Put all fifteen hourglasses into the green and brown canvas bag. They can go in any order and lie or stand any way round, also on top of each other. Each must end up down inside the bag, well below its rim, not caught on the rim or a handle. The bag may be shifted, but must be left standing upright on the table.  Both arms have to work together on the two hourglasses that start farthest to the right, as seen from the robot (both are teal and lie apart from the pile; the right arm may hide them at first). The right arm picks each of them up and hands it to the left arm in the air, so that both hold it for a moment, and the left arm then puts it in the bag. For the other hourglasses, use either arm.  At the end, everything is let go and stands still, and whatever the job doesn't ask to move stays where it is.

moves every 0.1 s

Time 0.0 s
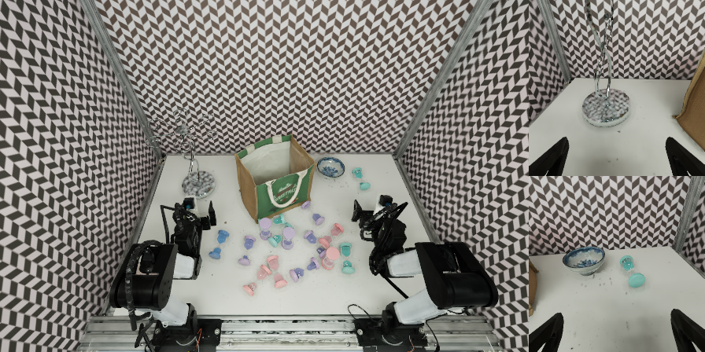C550 R589692377504516599600503496093 L433691377492514599600503508092

L507507497495504502500
L515514495491508504500
L530516489487516506500
L543515485485522508500
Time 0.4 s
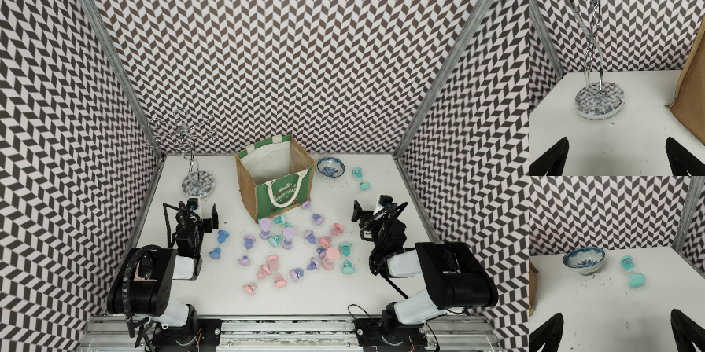C550 R589692377504516599600503496093 L438694376499521598600505500092

L551513480483527510493
L555515478482530510493
L555516476481531510489
L556514475480532510492
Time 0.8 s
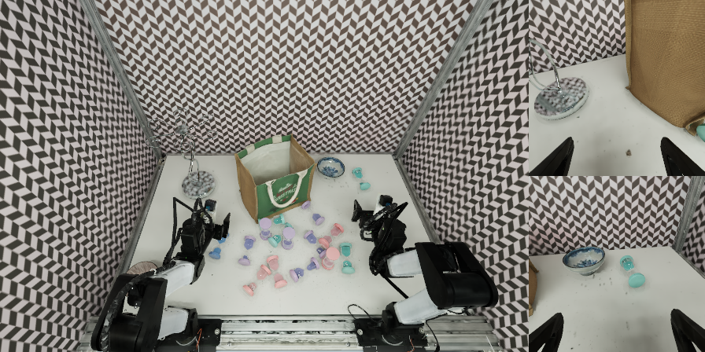C550 R589692377504516599600503496093 L454695370524535591595511471081

L557513471479533509488
L557511468479534509492
L556509465479534508489
L555507463479534507493
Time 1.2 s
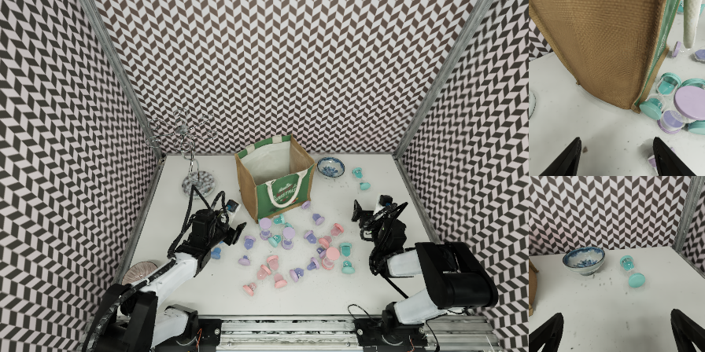C550 R589692377504516599600503496093 L470696364545550574581511443068

L549502467481530506490
L543500471483527505494
L531503478487520504500
L521503484491514502500
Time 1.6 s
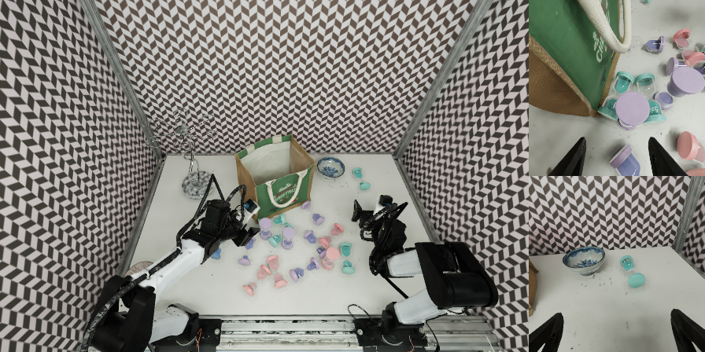C550 R589692377504516599600503496093 L484694357560562551563504422059

L511503489494509501500
L507500493497506501500
L505497497499504500500
L504496498500503500500
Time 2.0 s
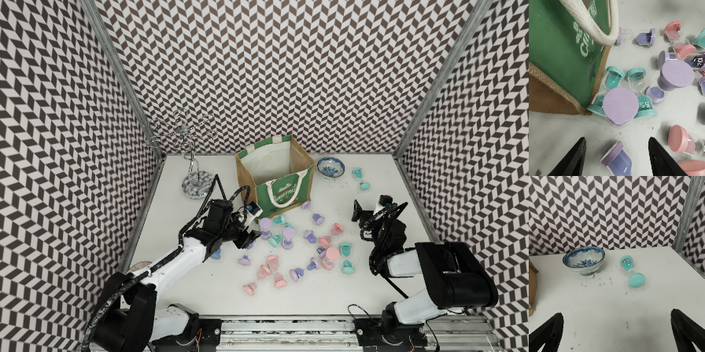C550 R589692377504516599600503496093 L486695354561565545559501419059

L504495499
L504495499
L504495500
L503498500
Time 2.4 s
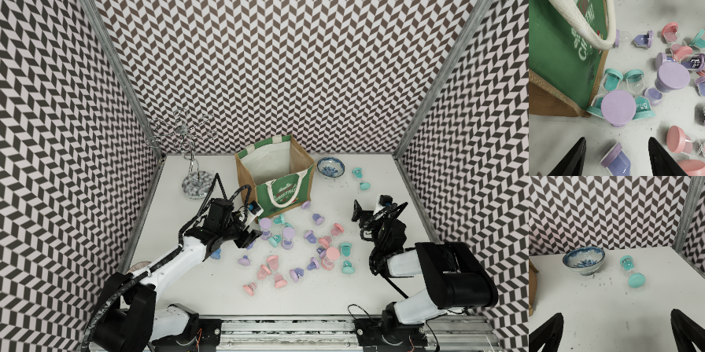C550 R589692377504516599600503496093 L487694354562565544557501418059

hold
hold
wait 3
L501500507501494499500
L502501514503489499500
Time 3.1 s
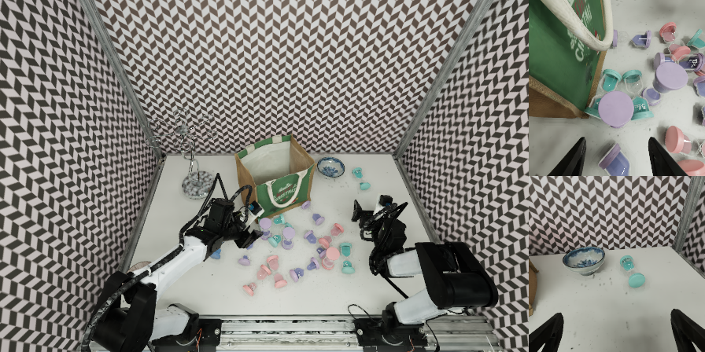C550 R589692377504516599600503496093 L488695354562565544557501418059

L507508521503480498500
L510515526504473497500
L511524523503470496500
L507528522502469496500
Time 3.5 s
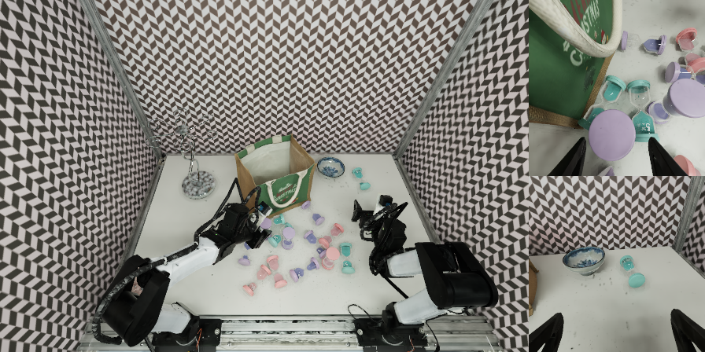C550 R589692377504516599600503496093 L495701357555565553569501427059

L503522521503471495500
L500516521504474495500
L497509516504479496500
L495507511503484497500
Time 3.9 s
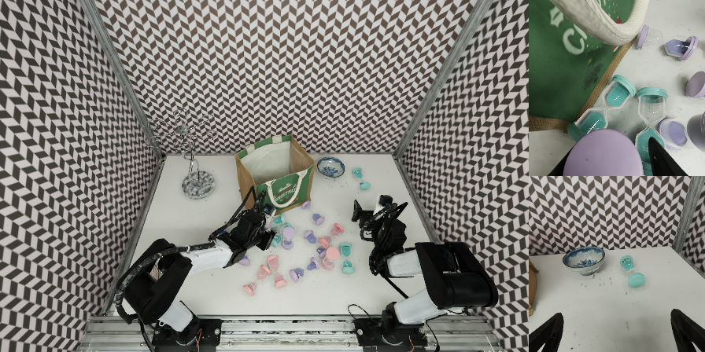C550 R589692377504516599600503496093 L498707361546564562580500440059

L493503507503488498500
L492502506502491498500
L491502504502493499500
L491504503501494500500
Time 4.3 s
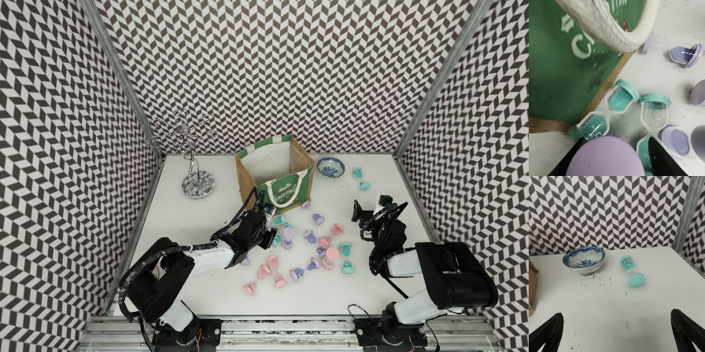C550 R589692377504516599600503496093 L498707362544563564583500444059

L491505502501494500500
L491505502501495500500
L492504501500496500460
L495502502500497500460
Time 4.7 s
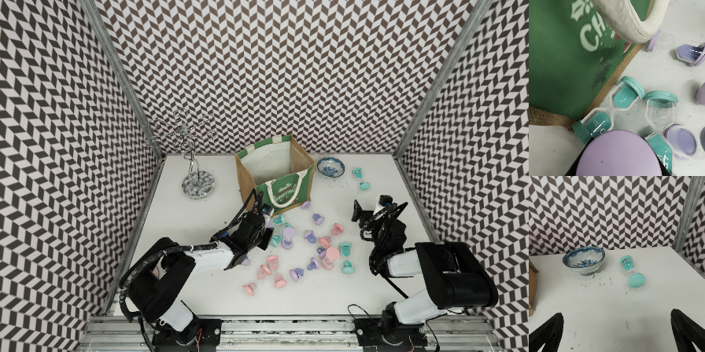C550 R589692377504516599600503496093 L497708362542563566584500446040

L498500501501498500479
L499499501501499500480
L499500501500500500480
L500500501500500500480
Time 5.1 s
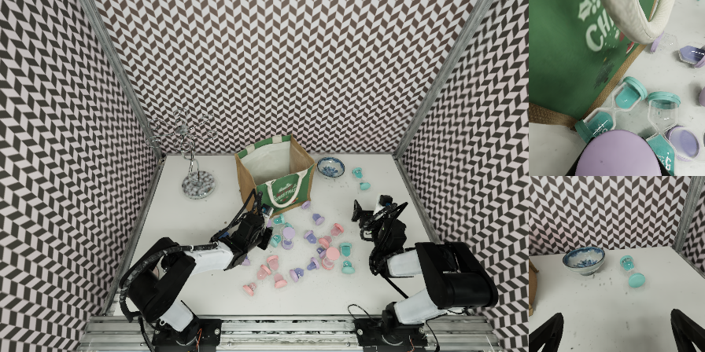C550 R589692377504516599600503496093 L496708362541562567585500448039

L498497496498500502490
L495495493495500504490
L491474491493495501490
L487452491492490498490
L491430494490482489490
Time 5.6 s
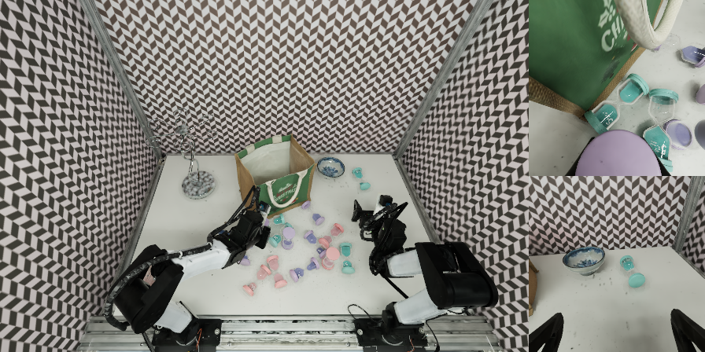C550 R589692377504516599600503496093 L494701360537566566588497453039

L497418497488475482490
L500425498482470478490
L499436498476467476490
L499446501472465475490
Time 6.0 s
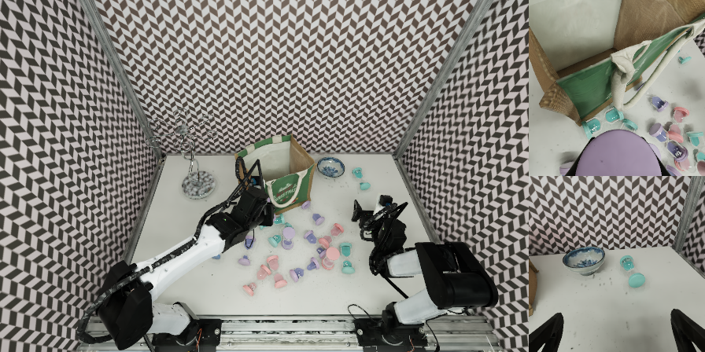C550 R589692377504516599600503496093 L497673364536564568593470480039

L502451504471464475490
L505462509471465475490
L506468512472465475490
L507474517474466475490
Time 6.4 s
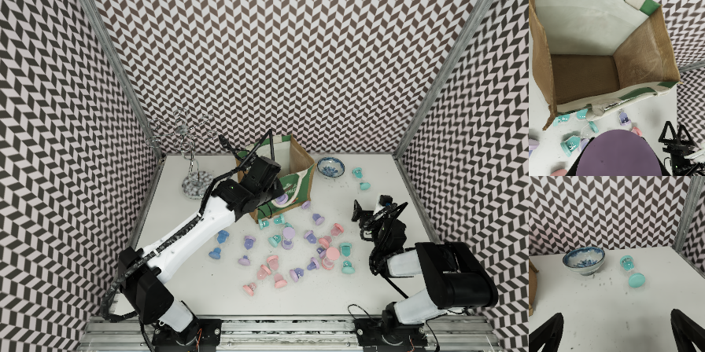C550 R589692377504516599600503496093 L502658369532569565583447515039

L509477521476466475490
L508482525479468476490
L509484526481470476490
L507488523485475479490
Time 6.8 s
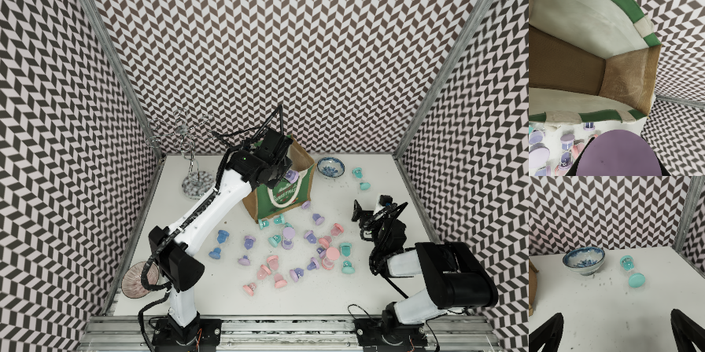C550 R589692377504516599600503496093 L509649383529571563553433551039

L506491520488480482490
L503494511491487488490
L501495506493491491490
L498498499495496495490
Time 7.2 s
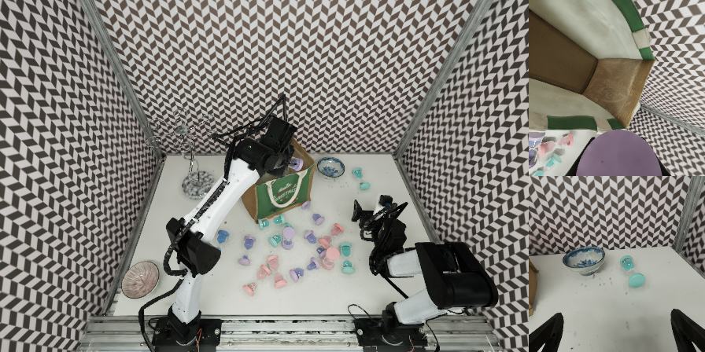C550 R589692377504516599600503496093 L511647389529571564536430562039

L497498496496498497490
L497498495497500499490
L497498495
L498498495
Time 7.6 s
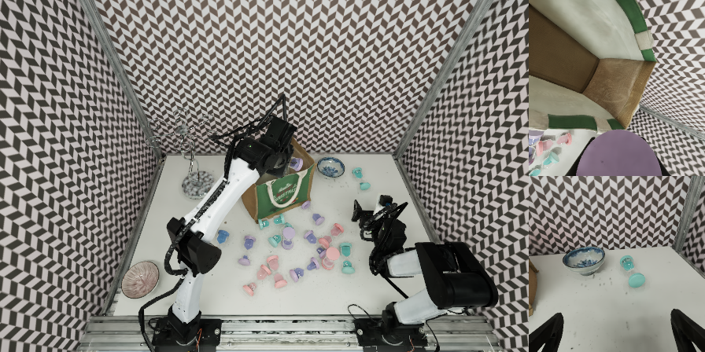C550 R589692377504516599600503496093 L511647389529572563534431564039

L498497496
L498497497
L499498498
hold
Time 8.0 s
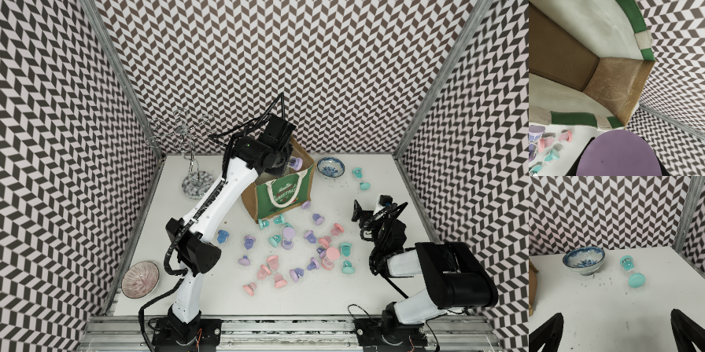C550 R589692377504516599600503496093 L511646389530572562534431564039

L500502499
hold
hold
hold
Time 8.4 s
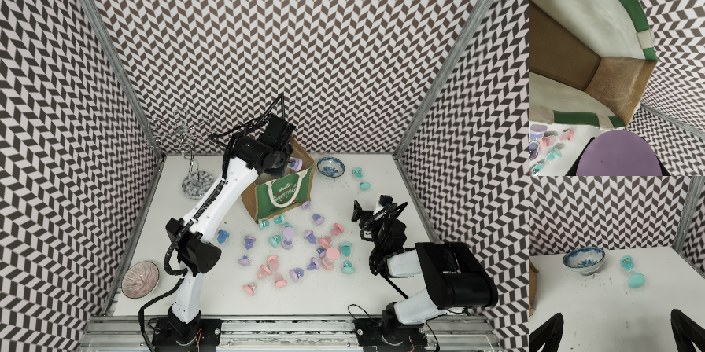C550 R589692377504516599600503496093 L511646388530573562534432564039

hold
L506502508499505496490
L512503516499510492490
L512519535496514488490
L512533549494517486490
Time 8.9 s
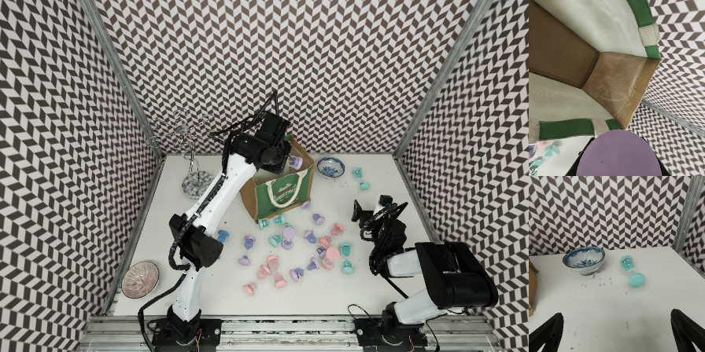C550 R589692377504516599600503496093 L511651395538573556533432566039

L510550546489511488490
L510561534486505491490
L512558512483500494490
L514547501484496495490
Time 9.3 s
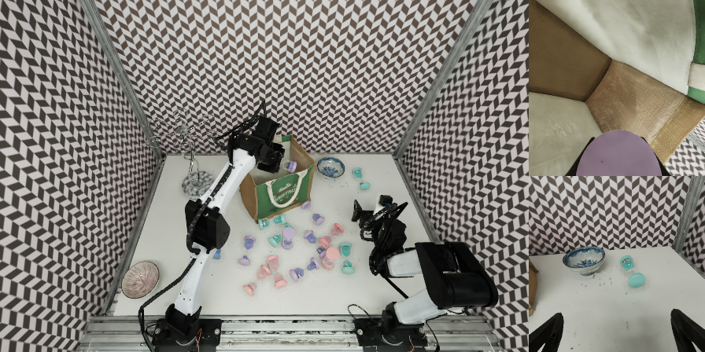C550 R589692377504516599600503496093 L510673407543580543530443576039

L510542498484492495490
L506543498483489496490
L503547498482487498490
L501552497481487499490
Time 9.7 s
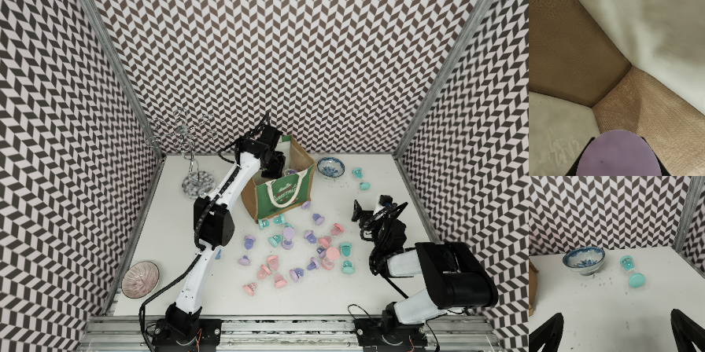C550 R589692377504516599600503496093 L512687408541585534521455587039

L500554497483487500490
L499552497485488501490
L499546497488490502490
L500543499491492502490
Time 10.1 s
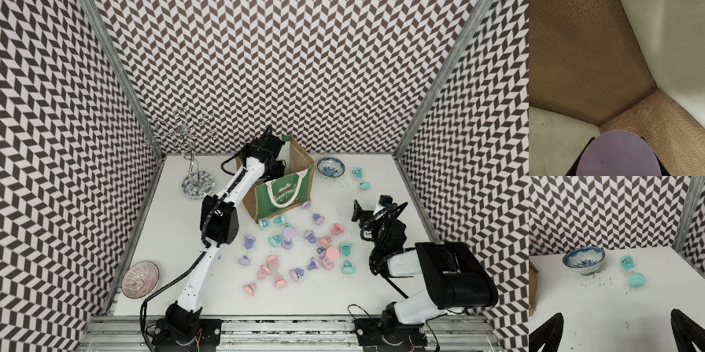C550 R589692377504516599600503496093 L512702407537589526512468594039

L500534498493495502490
L500525497495497501490
L500515497496498501514
L500511496497498501514
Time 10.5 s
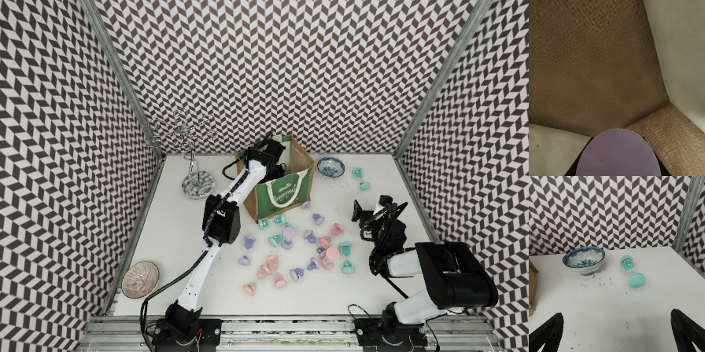C550 R589692377504516599600503496093 L512708407535591523509472595046

L500508496497499501512
L500508496
L499508496
L499508496
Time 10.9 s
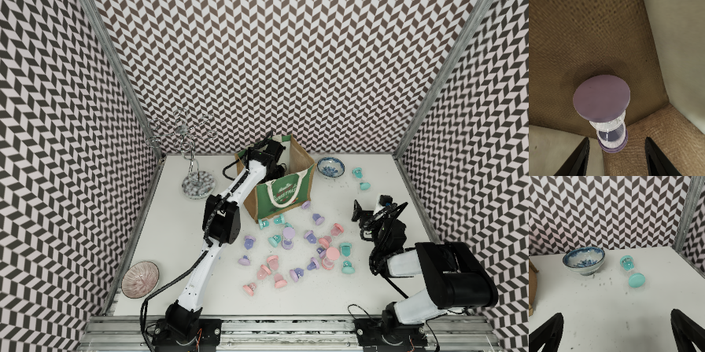C550 R589692377504516599600503496093 L512708408535591523509472596052

L500501496499499500500
L501493497500500499500
L503476500504500497500
L506457503507501494500
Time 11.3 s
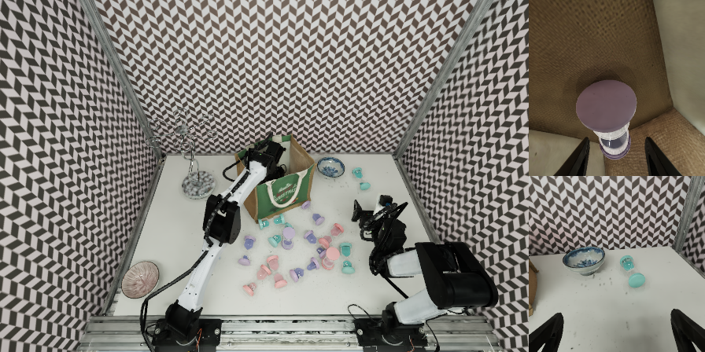C550 R589692377504516599600503496093 L512710407535591522509473596052

L508441504511501492500
L509424506514501490500
L509415505517502488500
L510410505518503487500
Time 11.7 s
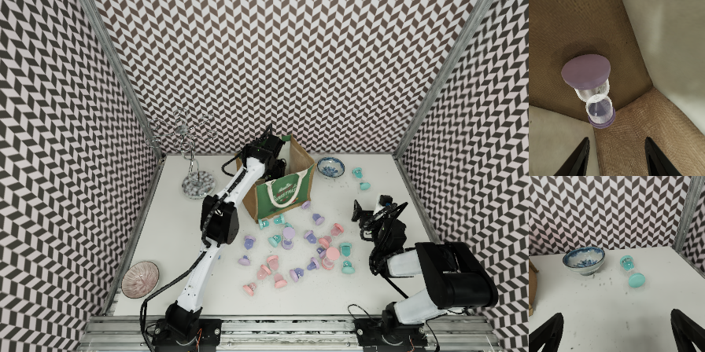C550 R589692377504516599600503496093 L514697409541586530507464593052

L508412503519505487500
L508418500518507489500
L506420495521511493500
L503419490524515497500
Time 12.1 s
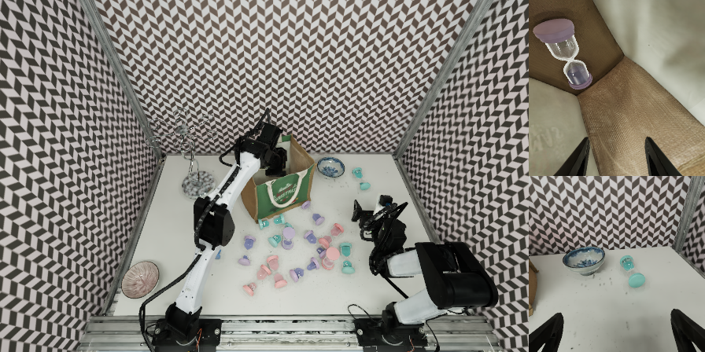C550 R589692377504516599600503496093 L515679410549578539508452587052

L502413477531521505500
L501411464535526513500
L503422448537530521500
L505434438538532527500
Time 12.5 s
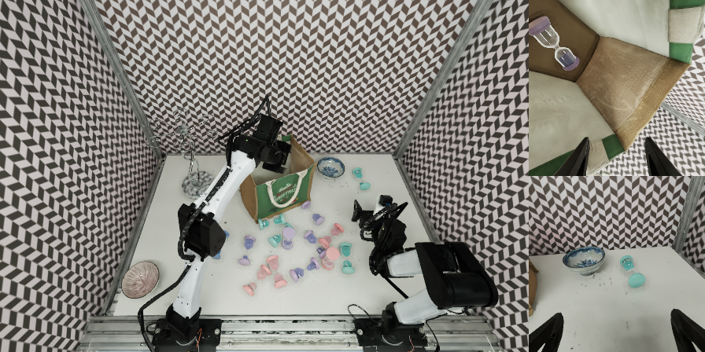C550 R589692377504516599600503496093 L516659398551572546534434567052

L503463434536532532500
L501481438535532534500
L497505446533532535500
L496519453531532536500
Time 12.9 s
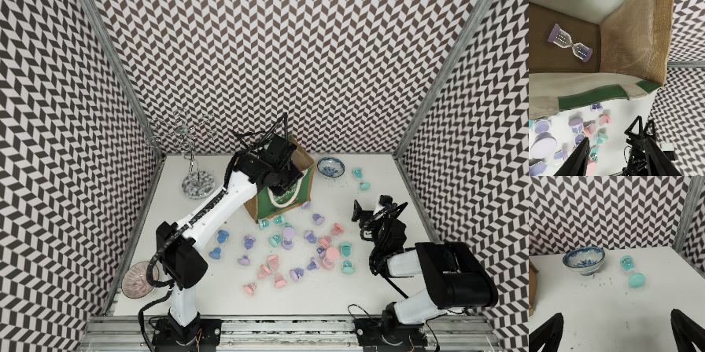C550 R589692377504516599600503496093 L518660374544577547573439531052

L494532458530532536505
L495537461530533535505
L493542462529534533500
L493544464528535531500
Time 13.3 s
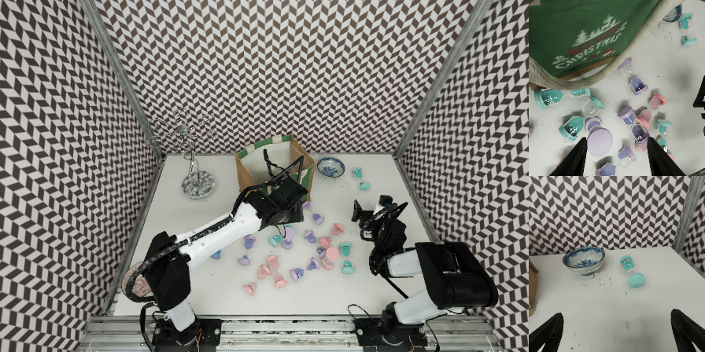C550 R589692377504516599600503496093 L516682356531583546595470490057

L494537470525531526500
L495531475521527521500
L497516485517520513500
L497505492514514507500
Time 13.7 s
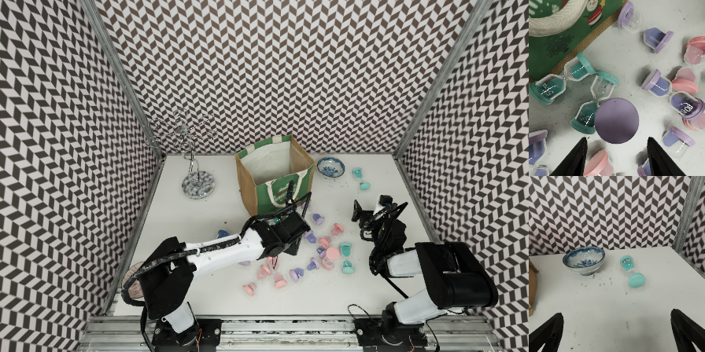C550 R589692377504516599600503496093 L513698344524585547592496461057

L499492500512507502500
L500485504510504499500
L501483505508502498500
L500484504507501498500
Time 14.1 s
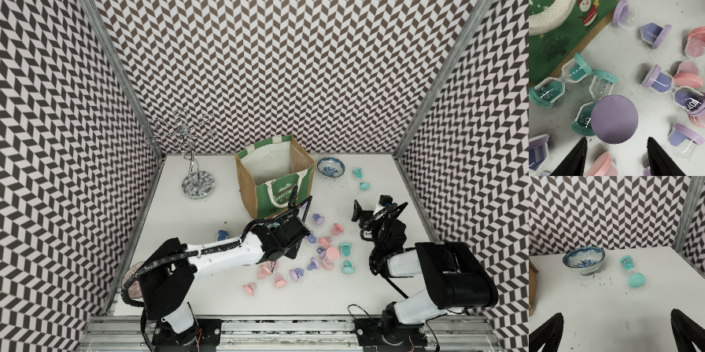C550 R589692377504516599600503496093 L513699344524584549590500457057

L499485504506501497500
L499485503506501497500
L499487502505501498500
L499493502504500499500
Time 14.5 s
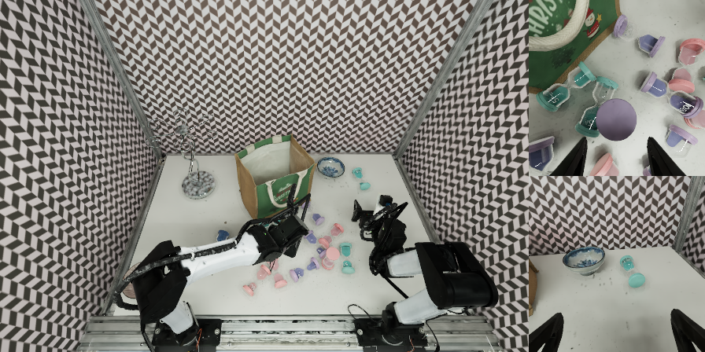C550 R589692377504516599600503496093 L513695345526580553590499457057

hold
L499503500
L500502499
hold
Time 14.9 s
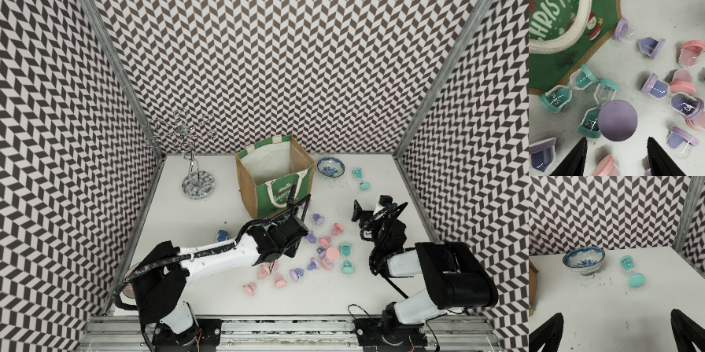C550 R589692377504516599600503496093 L513695345526580554590500457057

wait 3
L505502502500506499500
L510504504500512499500
L514512508501520499500
L515520511500526499500
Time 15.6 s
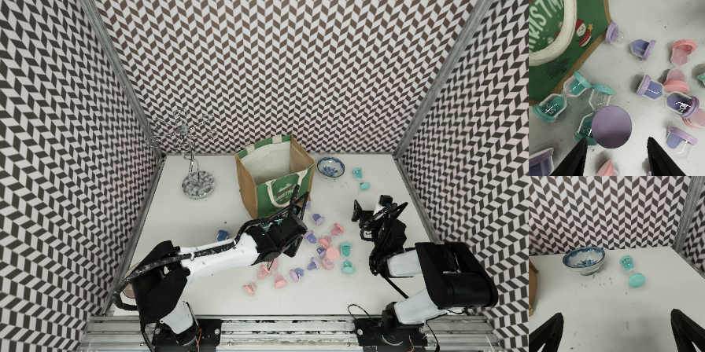C550 R589692377504516599600503496093 L515696347532579553585501448057

L514527512500529499500
L515531511500529499500
L515528507500527499500
L515522505500523498500
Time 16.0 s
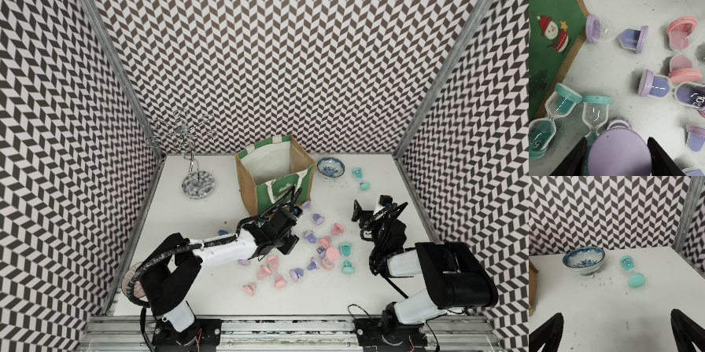C550 R589692377504516599600503496093 L515705351541579545572502430057

L513515503500517498500
L509512501499512498500
L507510499498508498500
L504509498498506498500
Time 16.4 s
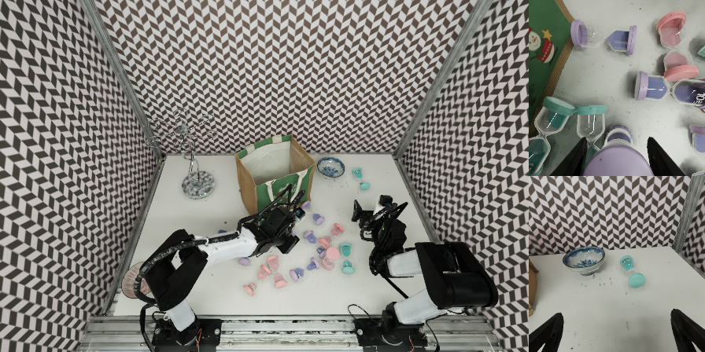C550 R589692377504516599600503496093 L517706352546578542564503424057

L503508498498504499500
L503508498497503499500
L503507499497502499500
L503507499497502499500
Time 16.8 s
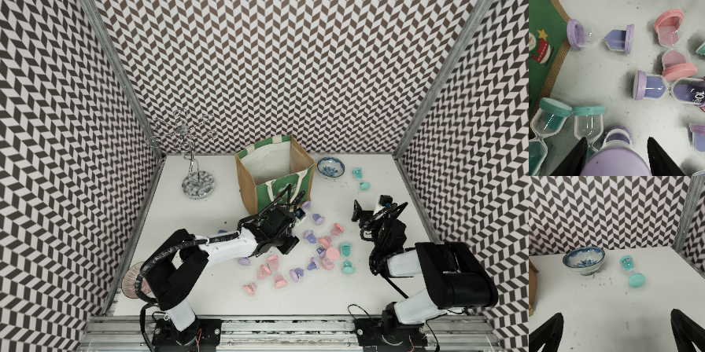C550 R589692377504516599600503496093 L517707352547578540563502423057

L502506499498502499462
L502503499499502499462
L501501500499501499479
L501501500500500500479
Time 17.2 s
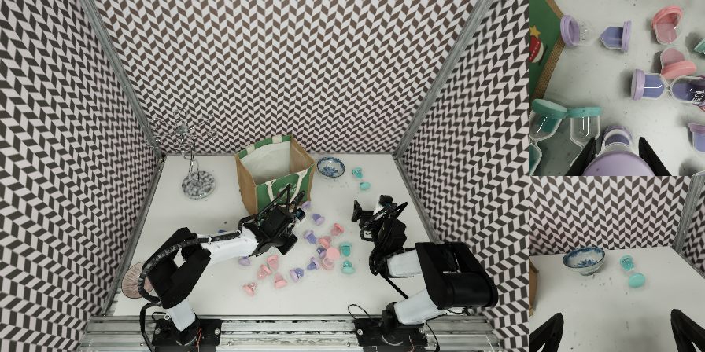C550 R589692377504516599600503496093 L518708352548579538562500422040

L500500500500500500479
L499495496497500501490
L498490492495500502490
L499465495496502503490
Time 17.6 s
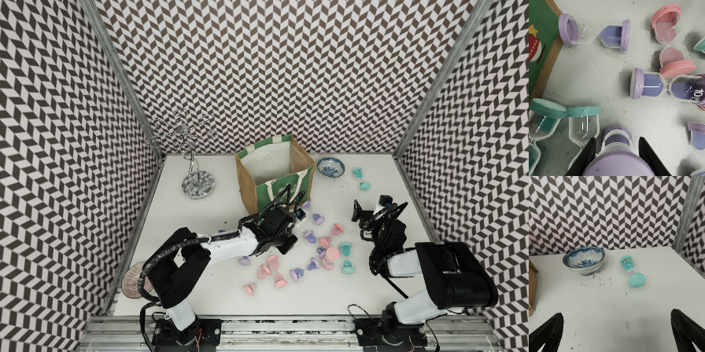C550 R589692377504516599600503496093 L518708351548580537562499421040

L499441499499503504490
L499415509506504504490
L495400514512505504490
L486400517515505506490
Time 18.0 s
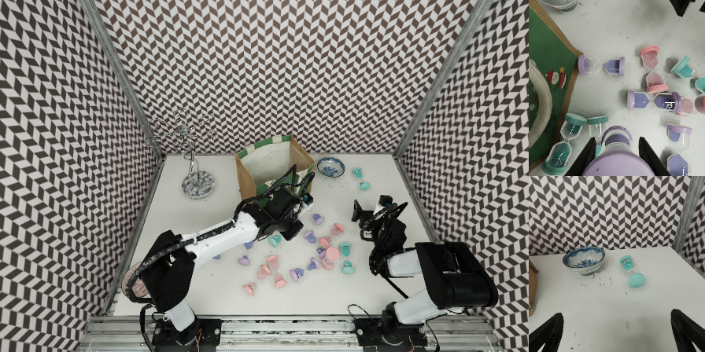C550 R589692377504516599600503496093 L521685356549578538557504418040

L478407519516504510490
L469414522517503514490
L466417525518503516490
L458432535517502519490
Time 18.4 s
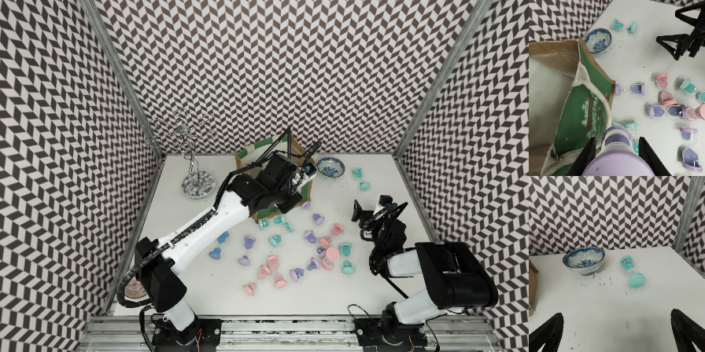C550 R589692377504516599600503496093 L517654365547571552553524419040

L451449545515500522490
L442474553511497525490
L438487556508495526490
L444495548506496523490
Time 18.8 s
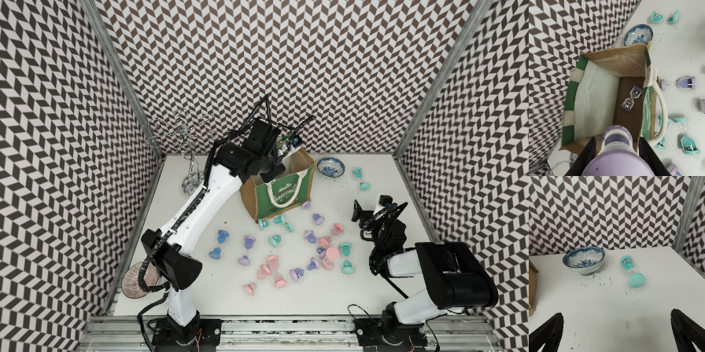C550 R589692377504516599600503496093 L501643385531571563550544426040

L451495541505496519490
L465495525504498514490
L476492516503498509490
L486491505503499506490
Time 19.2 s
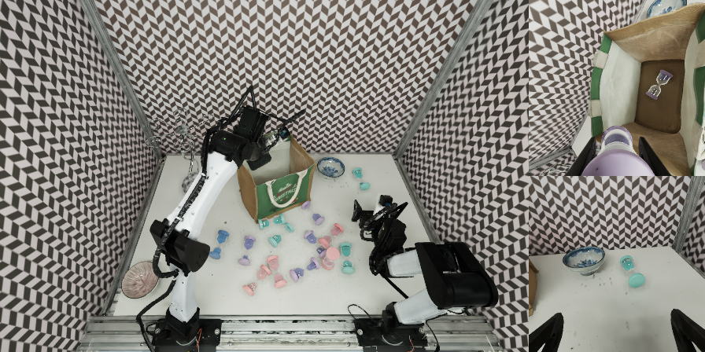C550 R589692377504516599600503496093 L491644396521573566546552428040

L492490501502499503490
L493492498502498502490
L494491499502498502490
L494492499502498501490
